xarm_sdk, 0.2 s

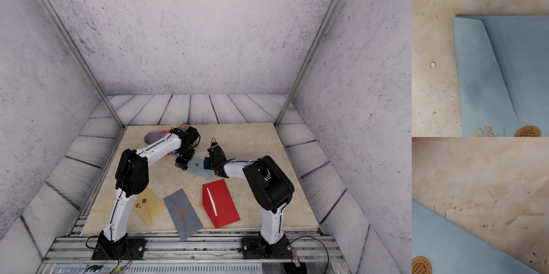R 410 -69 40, 58 33 -74, 11 -94 -33, 0. L 388 51 64, 3 -1 -100, 93 -37 4, 73. Camera -61 -59 802, 66 0 -75, 0 -100 -1
right.set_servo_cartesian([409.8, -68.9, 39.8, -156.1, -35.5, -7.7])
right.set_gripper_position(0)
left.set_servo_cartesian([387.6, 51.1, 63.7, 177.8, 0.0, 68.2])
left.set_gripper_position(710)

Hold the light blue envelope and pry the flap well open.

right.set_servo_cartesian([409.0, -69.5, 26.1, -156.6, -35.0, -7.9])
left.set_servo_cartesian([395.2, 48.4, 27.9, 178.7, 0.1, 68.4])
left.set_gripper_position(717)
